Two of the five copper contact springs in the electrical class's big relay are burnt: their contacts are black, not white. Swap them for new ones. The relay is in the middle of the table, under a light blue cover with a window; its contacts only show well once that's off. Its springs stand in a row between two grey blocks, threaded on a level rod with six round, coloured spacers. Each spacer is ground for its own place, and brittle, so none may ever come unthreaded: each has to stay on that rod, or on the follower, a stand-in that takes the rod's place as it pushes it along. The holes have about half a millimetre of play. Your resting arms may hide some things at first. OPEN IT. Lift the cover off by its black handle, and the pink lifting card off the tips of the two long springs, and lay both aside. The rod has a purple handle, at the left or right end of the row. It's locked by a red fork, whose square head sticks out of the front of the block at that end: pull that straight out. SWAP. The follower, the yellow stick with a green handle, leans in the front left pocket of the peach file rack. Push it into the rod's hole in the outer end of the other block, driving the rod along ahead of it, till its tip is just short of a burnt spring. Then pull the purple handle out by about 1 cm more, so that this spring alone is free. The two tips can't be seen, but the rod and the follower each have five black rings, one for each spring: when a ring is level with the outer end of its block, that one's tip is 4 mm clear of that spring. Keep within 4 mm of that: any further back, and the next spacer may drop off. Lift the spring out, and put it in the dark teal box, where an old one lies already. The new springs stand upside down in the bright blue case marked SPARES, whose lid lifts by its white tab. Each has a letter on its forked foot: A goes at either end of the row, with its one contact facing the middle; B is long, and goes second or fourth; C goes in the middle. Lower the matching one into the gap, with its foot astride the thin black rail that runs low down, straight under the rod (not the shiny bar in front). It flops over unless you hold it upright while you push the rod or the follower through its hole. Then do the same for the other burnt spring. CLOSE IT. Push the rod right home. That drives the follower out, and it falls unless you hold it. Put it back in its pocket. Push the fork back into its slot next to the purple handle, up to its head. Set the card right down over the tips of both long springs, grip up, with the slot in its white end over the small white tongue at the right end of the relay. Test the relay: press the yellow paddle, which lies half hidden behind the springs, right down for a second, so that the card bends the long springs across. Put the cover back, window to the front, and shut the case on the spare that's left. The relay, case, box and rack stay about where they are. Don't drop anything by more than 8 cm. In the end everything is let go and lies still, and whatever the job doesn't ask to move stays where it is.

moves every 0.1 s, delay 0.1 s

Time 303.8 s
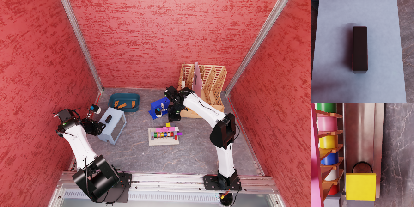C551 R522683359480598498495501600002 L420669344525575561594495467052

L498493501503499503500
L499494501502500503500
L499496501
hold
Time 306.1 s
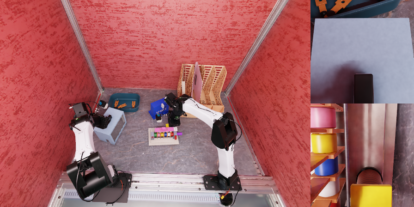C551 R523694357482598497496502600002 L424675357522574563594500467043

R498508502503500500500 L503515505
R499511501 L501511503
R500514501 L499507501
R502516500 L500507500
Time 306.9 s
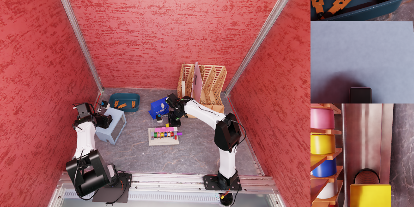C551 R523694357479598501496498600002 L426678359522574563595499468041

R502518500499501496500
R502518500499500496500
R502518499499500496500
R502518499499500496500
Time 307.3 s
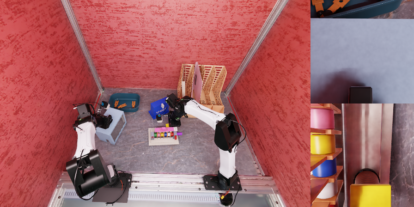C551 R523694357479598501496498600002 L426679359522574563595499468041

R502518500499500496500
R500518500498500497500
R497518501498499497500
R497518500498499497500
R497518500498499497500
R497518501498499497500
R497518501499499497500
R497518501
R497518501
R497518501
R497518501
R497513500498499497500 L500500500500501499468
R496507499496499496500 L500500500500501499468
R495504499496499495500 L500500500500501500484
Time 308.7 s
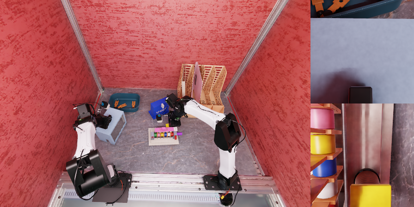C551 R523694357480598500496499600002 L426679359522574563595499468021

R495501499496499496500 L501500500500501499494
R494493500498499497500 L501500500500501499494
R494486500 L501500500500500499494
R497475501 L503485500500501499490
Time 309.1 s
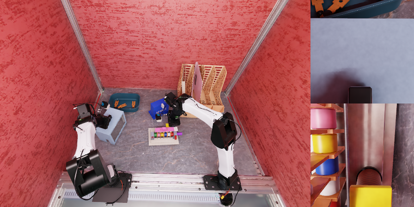C551 R523693357482598496496503600002 L426679359522574563595499468016

R501465501 L505469500501502498490
R506453502501503500500 L508453500503503498490
R510446503503506502500 L511441503507505499490
R518460499503511502500 L518439503508508500490
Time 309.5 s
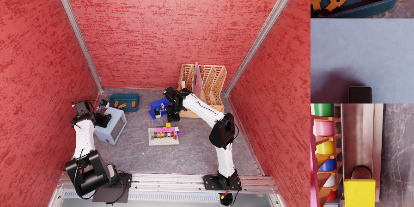C551 R521682359480598499496500600002 L426673358524575561595497468016

R527474495503516502500 L526442502507511500490
R528480493503517503500 L528449499506512500490
R526477496506517505500 L530453497505513500490
R522475501509518506500 L532456496504513500490
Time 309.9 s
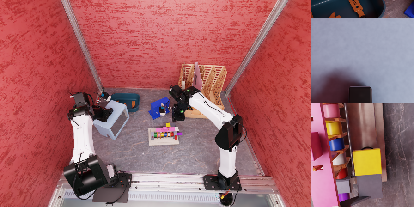C551 R528677357480598500509502600002 L432659359529573561591498459016

R522477502509518506500 L535456496504514500490
R522478502509519506500 L537456496504515499490
R523479503509519506500 L537457495504515499490
R524480503509520506500 L538459495504515499490
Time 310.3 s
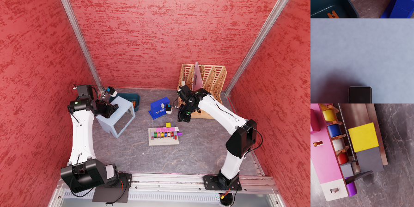C551 R536674355477597507525499597002 L443649358537574556585498447016

R524479503509520505500 L540461494504515499490
R524479503509520505500 L541463493504516499490
R524480503509519505500 L541464493504516499490
R525481502508519505500 L541466494504516498490
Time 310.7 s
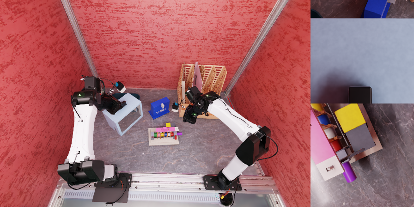C551 R543672353475596515542497591002 L455640357546574549575497434016

R526481502509520505500 L542467494505517498490
R525480502509520505500 L542469493505517498490
R526480502509520505500 L543471493505517498490
R526480503509520505500 L544473493505518498490
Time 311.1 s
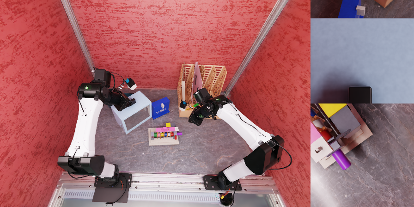C551 R552669351474594523559496581002 L470632355555574539560497420016

R525482503508519504500 L542475494505517498490
R526482502508520504500 L543478494505517497490
R527482502508520504500 L544480493506518497490
R526483501509520504500 L542481493506517496490
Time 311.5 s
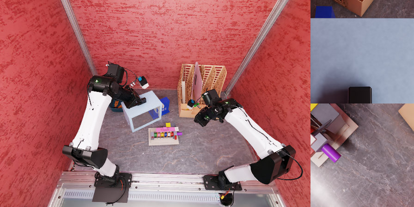C551 R559666350476592530571496570002 L482629354560574529547497412016

R527482501509520504500 L543483494506517496490
R527482501509520504500 L544485496506518496490
R526482502509519504500 L543486496506517495490
R527483502509519504500 L543490497507517495490
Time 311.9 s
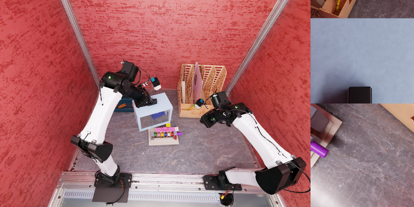C551 R568664348479590538584497554002 L498629353565574517528497404016

R526483502508519504500 L542493497507517494490
R525483502508518504500 L541493499509516494490
R519485503508514503500 L532489502509512493490
R518486502507513502500 L525491503508509494490
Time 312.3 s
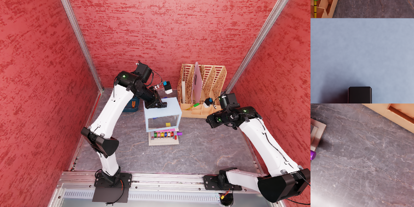C551 R574662347481588543591499542002 L508633351567574507515496401016

R518486502507513502500 L519492503507507494490
R519486502507513501500 L518493502506506495490
R517487501507512501500 L517495501505506496490
R515487501507510501500 L515497502504505496490
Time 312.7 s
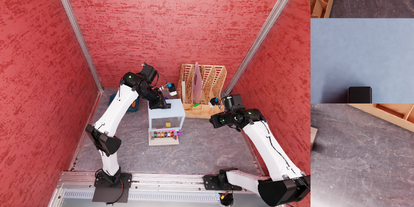C551 R578660346484587546595501532002 L512635351567574504509497400016

R512488502507509500500 L513496502504504496490
R512488502507508500500 L510493502504503496490
R512488502507508500500 L508491501504502496490
R513487502507509500500 L506490502504502496490
